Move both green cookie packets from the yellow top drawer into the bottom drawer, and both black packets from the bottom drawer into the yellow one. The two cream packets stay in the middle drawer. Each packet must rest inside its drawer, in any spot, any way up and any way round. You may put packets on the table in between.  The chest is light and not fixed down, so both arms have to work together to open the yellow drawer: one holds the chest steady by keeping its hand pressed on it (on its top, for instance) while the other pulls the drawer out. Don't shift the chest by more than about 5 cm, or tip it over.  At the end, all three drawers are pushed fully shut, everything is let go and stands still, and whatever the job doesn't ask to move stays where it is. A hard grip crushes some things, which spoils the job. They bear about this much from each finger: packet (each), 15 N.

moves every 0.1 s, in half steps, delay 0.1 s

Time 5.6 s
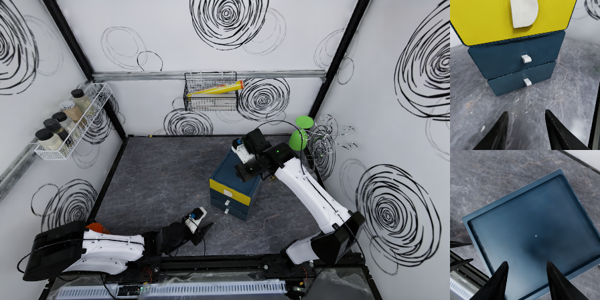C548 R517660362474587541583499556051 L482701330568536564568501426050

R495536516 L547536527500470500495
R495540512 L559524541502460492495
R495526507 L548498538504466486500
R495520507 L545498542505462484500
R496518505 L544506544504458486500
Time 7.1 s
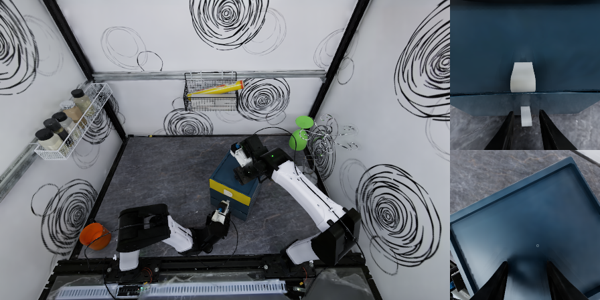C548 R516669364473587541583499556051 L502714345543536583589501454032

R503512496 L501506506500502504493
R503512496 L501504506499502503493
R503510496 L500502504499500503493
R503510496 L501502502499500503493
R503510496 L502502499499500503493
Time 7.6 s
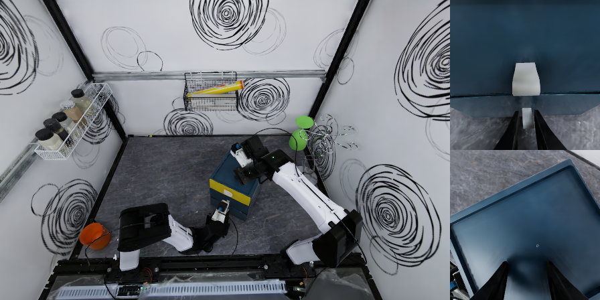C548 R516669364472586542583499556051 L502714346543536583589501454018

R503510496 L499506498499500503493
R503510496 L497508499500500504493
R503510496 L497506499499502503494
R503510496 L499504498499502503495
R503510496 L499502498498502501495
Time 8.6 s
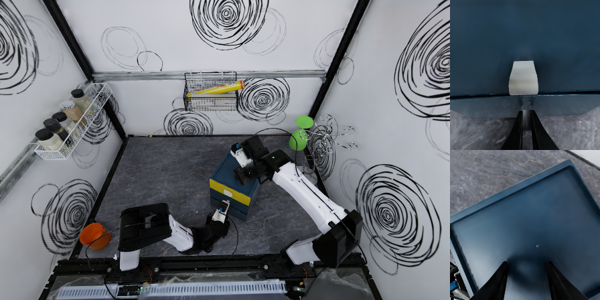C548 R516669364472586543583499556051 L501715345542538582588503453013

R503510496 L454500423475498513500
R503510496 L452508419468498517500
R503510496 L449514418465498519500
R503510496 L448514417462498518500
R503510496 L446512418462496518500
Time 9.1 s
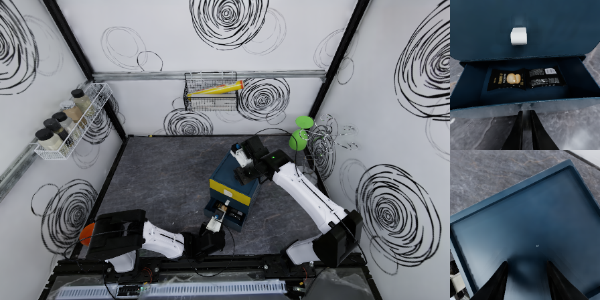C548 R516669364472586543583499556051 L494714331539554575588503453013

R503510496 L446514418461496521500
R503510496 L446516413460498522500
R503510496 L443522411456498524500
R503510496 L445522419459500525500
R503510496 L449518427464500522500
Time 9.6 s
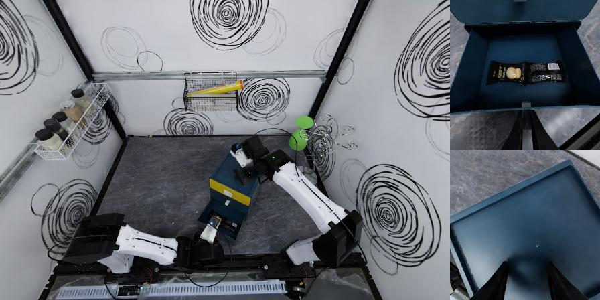C548 R516669364472586543583499556051 L487713317532570564589502454013

R503510496 L459518445473500517500
R503510496 L466516457479500511500
R503510496 L472514470484500509528
R503510496 L478510476488500507528
R503510496 L483502486493498504516
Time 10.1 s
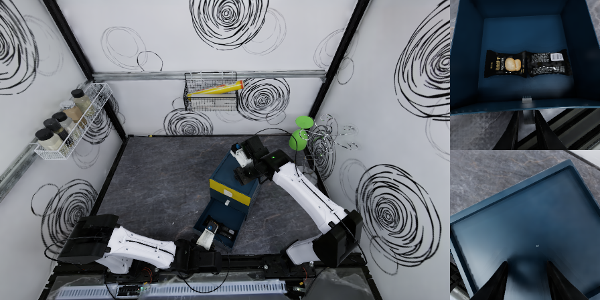C548 R516669364472586543583499556051 L483716311527579555588503453040

R503510496 L490496494
R503510496 L492494498
R503510496 L493492499
R503510496 L493462495500506500500
R503510496 L493432490496516502500
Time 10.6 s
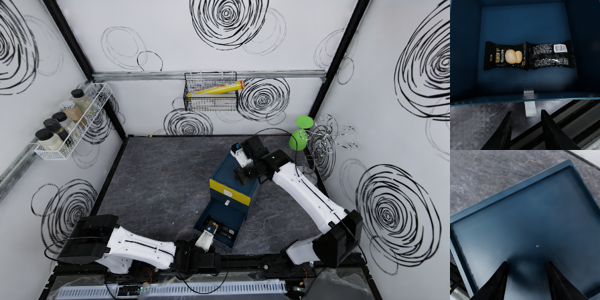C548 R516669364472586543583499556051 L482716309526580553588503453040

R503510496 L495438491496516502500
R503476496 L497424490495526507507
R503444496 L487420489494536515507
R503416496 L487434498495548521506
R502392499 L493454513498552522500
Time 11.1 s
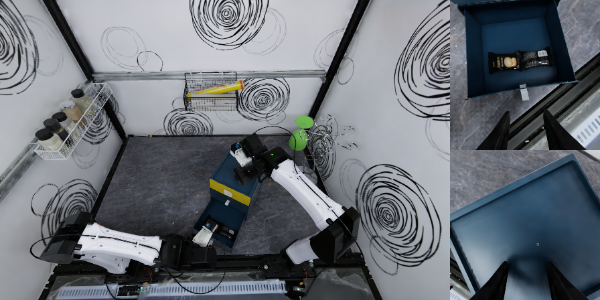C548 R516664364475589538583499556051 L482698308536582544578499438047

R501410497507500505500 L494490522501556527500
R503442496506500503500 L498508522502560529500
R503470496 L507504521500564525500
R499472503506500503500 L512498523500564521500
R496464509511500508500 L519496522501566518506
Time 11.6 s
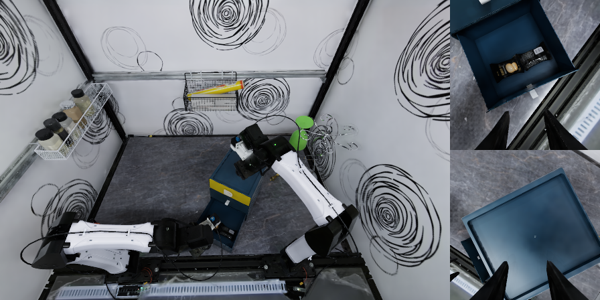C548 R517660363476590535582500557051 L480698313534588534558508419048

R494460510514500509500 L519498522501566518506
R494464510513500507500 L519502522501566518505
R496472509510500506500 L517502523501566518500
R497482506507500505500 L517500523500566516500
R497488504506500503500 L515500524500566516500
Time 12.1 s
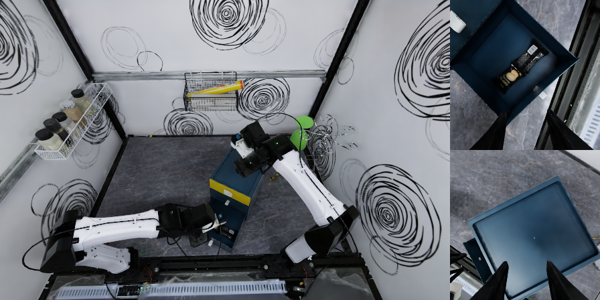C548 R516656364474588539582499557051 L481698319532592522527513405055

R499492503 L515500524500564516500
R500494500 L512502523500564516500
L512504523498564517506
L508504523498564517506
R500506500 L508504514497548511500
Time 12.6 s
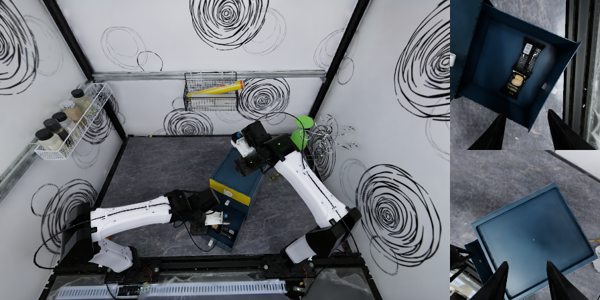C548 R516654364473587541582499557051 L483697325527596511492513401060

R500506500 L504504512496544509500
R502506499 L503504510496540509500
R502506499 L506504515496540509500
R502506499 L506504511497530506500
R500506500 L505506509495530507500
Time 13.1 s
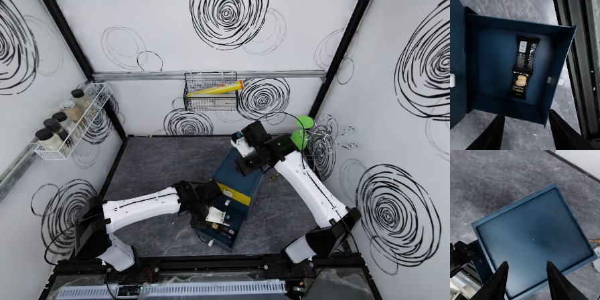C548 R516655364473587541582499557051 L484697328523597505469512406060

L504506512495532507500
L506506515496532509500
L504506512497524506500
L502506504495516503500
L501504502494510501500
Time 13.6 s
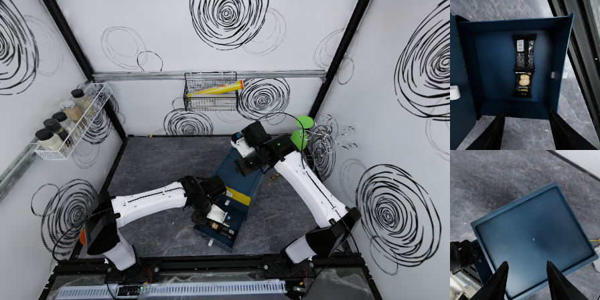C548 R516655364473587541582499557051 L484697330519598502456511411060

L503506501496506500500
L505504502495504498500
L505506502495504498500
L505504502
L505502502
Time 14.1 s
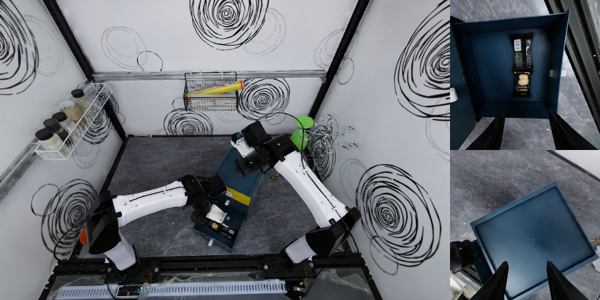C548 R516655364473587541583499556051 L484698330519598500454509412060

hold
hold
hold
hold
hold
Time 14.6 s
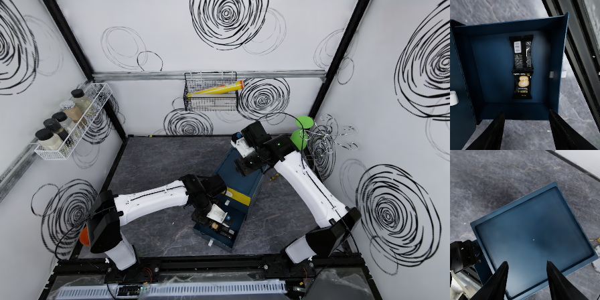C548 R516655364473587541583499556051 L485698330519598499453508412060

L498524505501498502500
L499546510503496501500
L497574515501492502500
L498594517503492501500
L503582519504492498500
L510572518504494495500
L516566516506494494500
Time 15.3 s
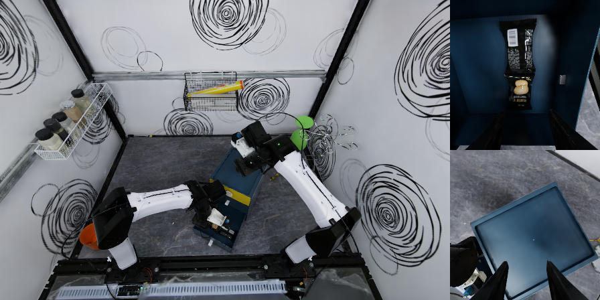C548 R516655364473587541583499556051 L484712332517599498455506411060

L516564512506496494500
L513564507505496497500
L509548504504496498495
L507536505504496498495
L504522503504496498495
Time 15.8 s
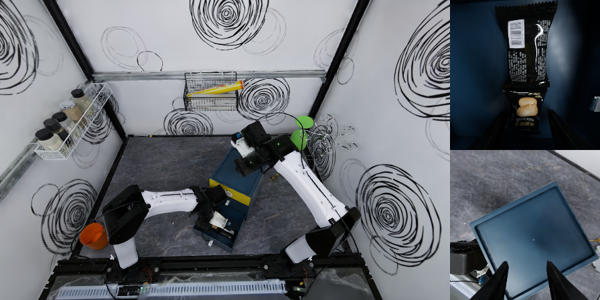C548 R516655364473587541583499556051 L486722333519598499456508411056

L497516499504496500495
L496514497503496501495
L495512496503498501495
L494512497501498502495
L494512497501498502495
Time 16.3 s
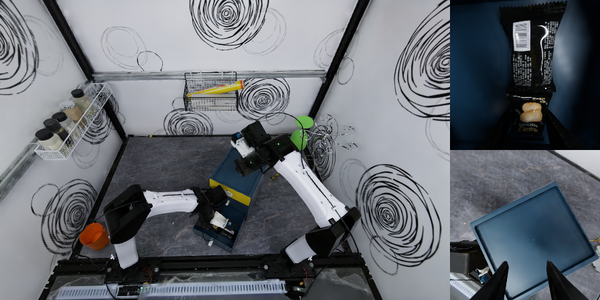C548 R516655364473587541583499556051 L486722334520598500456508410047

L494510497502498504495
L495510498504498503495
L494510501504498503495
L495510503504500503495
L496510502
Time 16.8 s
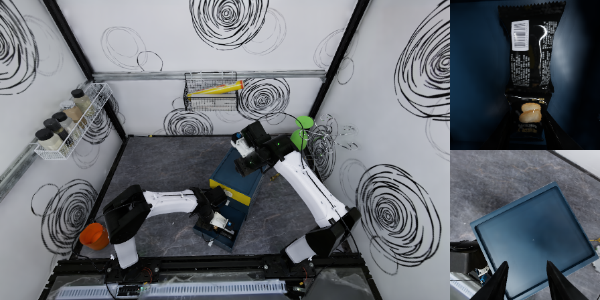C548 R516655364473587541583499556051 L486723333520598499458508410042

L496510502
L496510502504500503508
L496480500
L496450500
L496408497
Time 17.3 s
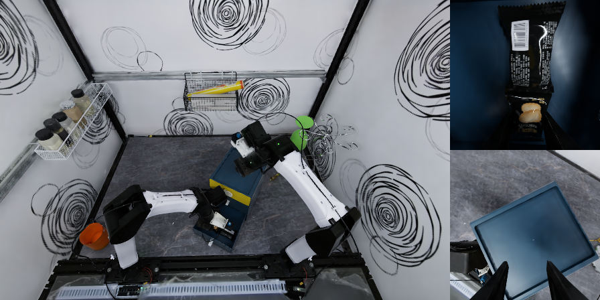C548 R516655364473587541583499556051 L486722333519598499458508410042

L498366496
L502346495
L494352489
L485404485
L477448483497500506500
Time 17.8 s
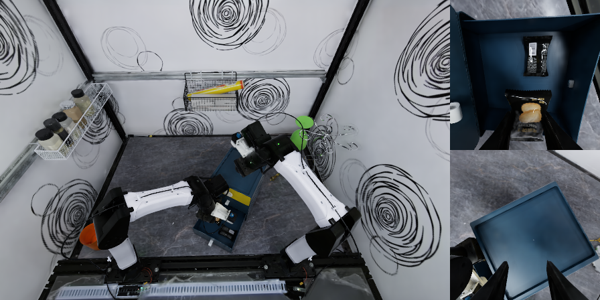C548 R516655364473587541583499556051 L489700335523597503458512410042

L477476483495500507500
L484480488
L491478491
L497476495
L500476496
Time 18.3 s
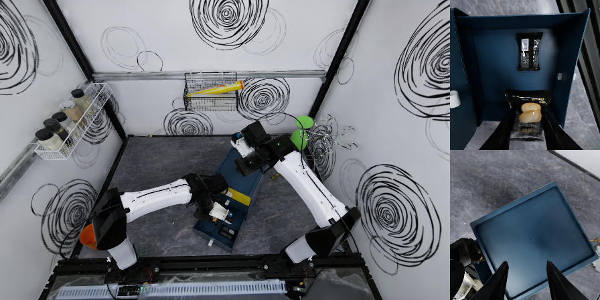C548 R516655364473587541583499556051 L485700333518598500458507410042

L502478499
L504486500
L503496501
hold
hold
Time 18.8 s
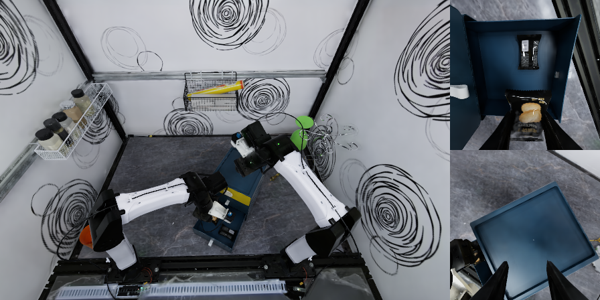C548 R516655364473587541582499557051 L486697333519598501458509410042

hold
R493502470498490496500 L475502513
R484504441497482495500 L451500527
R487502443497484495500 L452500524
R489496429499480494505 L437502527
R492492422501480493505 L429506525498506501500
R489498408500476491500 L418508529496506502500
R488500402497472490500 L412508534496506502500
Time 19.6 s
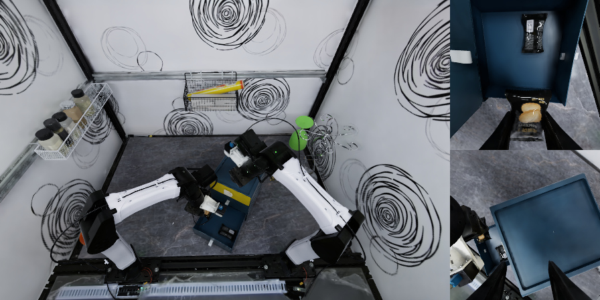C548 R510657349470589534571497570055 L472695341520598503461511409042

R492502405497474490500 L415508532496508502500
R493504408496476488500 L417514527494508501500
R493512408496478488507 L418526524492504502500
R495518412495480487507 L419536523489500501500
R496524416495482487500 L425542520489498501500
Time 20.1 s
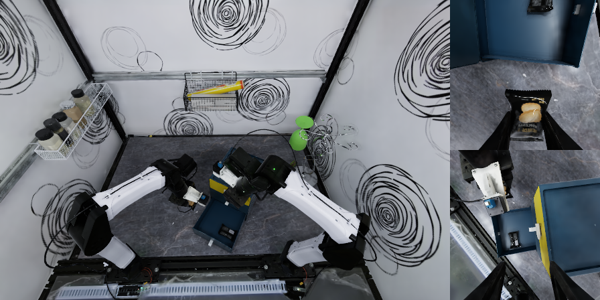C548 R505658332469591527556495583062 L458696349519598503464510407042

R496540434496486484500 L430550522488496502500
R497558449496490484500 L434558522487492500500
R500568462496492484500 L438568524487490500500
R495572482498496488500 L447570520485490501500
R490572499498500492500 L456562515487492500500
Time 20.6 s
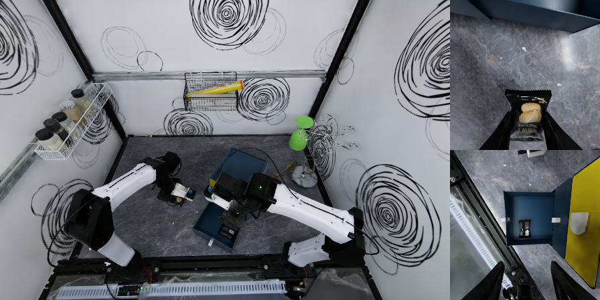C548 R503673321479596519545492589062 L443705356516599500474504404042

R489574508499502494500 L462554514488494499500
R486576512498504492500 L475542504492496498500
R485572515499502494500 L487534498492500498500
R485562515499502494500 L497526490492502498500
R489550513 L497522490492502498500
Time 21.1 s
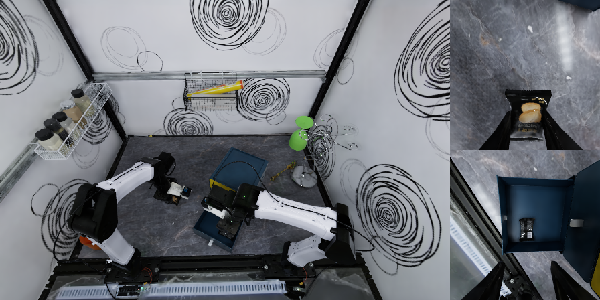C548 R501689322486598516545492589062 L439708358516599500477503403042

R492530511 L497522490492502498500
R497524511501502497500 L499522489492502498500
R499522510 L497520490492502498500
R500524509 L498514492495502498500
R504524507499502494500 L498506496
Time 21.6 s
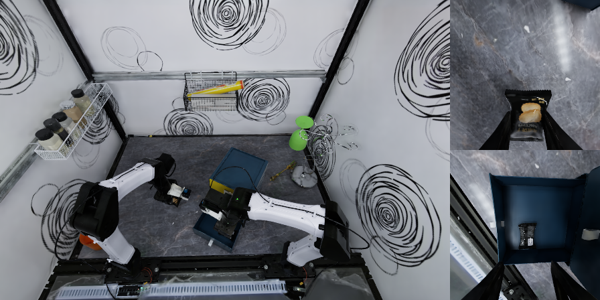C548 R500695323487598516545492589062 L439711357517598496476500403042

R503520505
R503518505
R506518503
R507518505500500496500
R506512503
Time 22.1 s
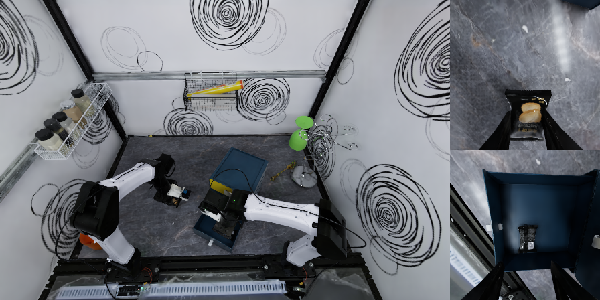C548 R499698323488598516545492589062 L439711357517598496475500403042

R506508503
R508502502
R510502501
R510502501
R510502501
R510502501
R509502500
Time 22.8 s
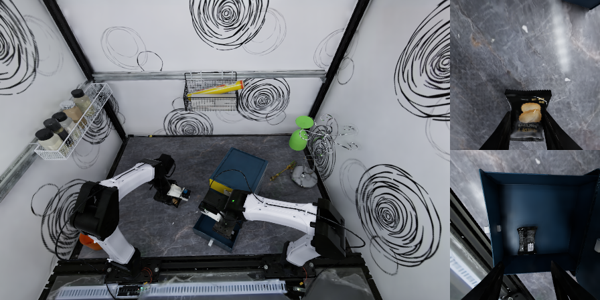C548 R499699324488598516545491589062 L439711357517598496475500403042

R508502498
R506500499
R504500498
hold
hold
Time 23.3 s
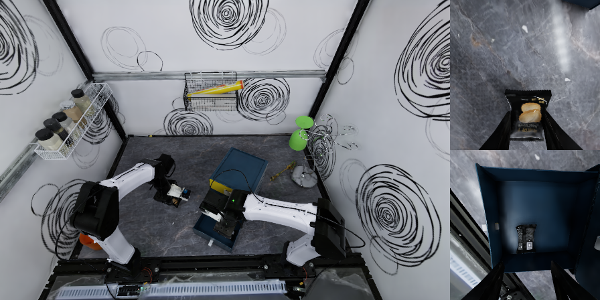C548 R500699324490598515545491589062 L439711357517598496475500403042

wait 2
R504520500496500500500
R510542501490500499500
R514568501484498500500
R509580500481496503500
R498568496484494509500
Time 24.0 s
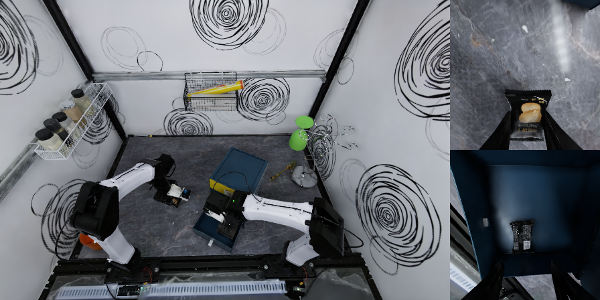C548 R506708325496599511546493589062 L439711357517598496475500403042

R485560497488494511500 L496526500503500501500
R473556501491494514500 L492554502506500499500
R471556502495496512500 L496570502506500499500
R473554501497498511500 L504570512508500498500
R475538500498498513495 L510550522510500497500
